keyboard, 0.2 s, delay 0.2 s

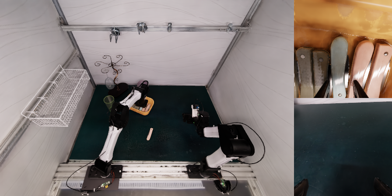R 339 813 508, -17 50 85, 99 10 14, 94. L -39 845 605, 4 98 18, 96 1 -29, 36. Camera 872, 1 77 64, 100 -1 0

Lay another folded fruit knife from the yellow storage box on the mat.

L> x1
